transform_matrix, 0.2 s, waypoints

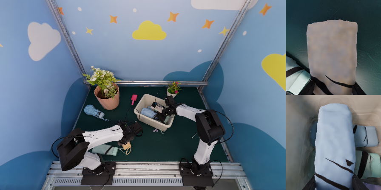R 355 -72 70, 19 59 -78, 90 -43 -11, 45. L 173 163 64, 28 19 -94, 46 -89 -5, 49. Camera -140 40 882, 66 -1 -75, 1 -100 1
right matrix: 0.403 0.895 0.189 0.355 0.680 -0.431 0.593 -0.072 0.613 -0.111 -0.783 0.070; gripper: 0.045
left matrix: 0.842 0.461 0.280 0.173 0.421 -0.886 0.194 0.163 0.337 -0.046 -0.940 0.064; gripper: 0.049

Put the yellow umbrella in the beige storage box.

right matrix: 0.420 0.896 0.144 0.340 0.663 -0.411 0.625 -0.067 0.620 -0.167 -0.767 0.052; gripper: 0.000
left matrix: 0.830 0.468 0.302 0.174 0.434 -0.883 0.177 0.160 0.350 -0.015 -0.937 0.075; gripper: 0.008
